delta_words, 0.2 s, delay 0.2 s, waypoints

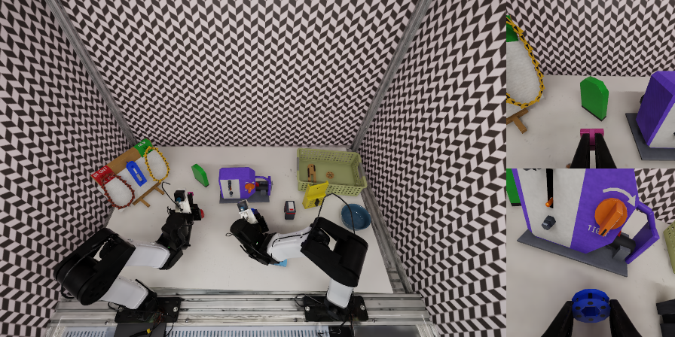R -9 804 421, -7 45 89, 93 -29 22, 35. L -246 737 461, -5 11 99, 100 0 5, 4. Camera 878, 0 78 63, 100 0 0

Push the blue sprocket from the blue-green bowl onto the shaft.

R left 86 down 12 away 59 tipaway 21 cw 8 tipleft 19 close 11 L right 0 tipaway 0 close 4
